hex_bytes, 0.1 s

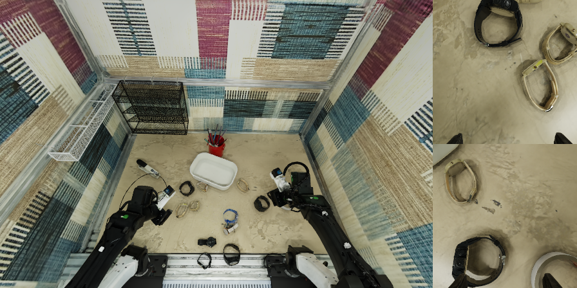R 281 766 331, -23 83 52, 91 0 41, 60. L -215 786 270, 26 84 47, 75 13 -65, 69. Camera 894, 1 78 62, 100 -2 0

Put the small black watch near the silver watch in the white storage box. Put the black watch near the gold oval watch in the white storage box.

81979980F8A56FF77081982B8EC7DB7677A793A5DE
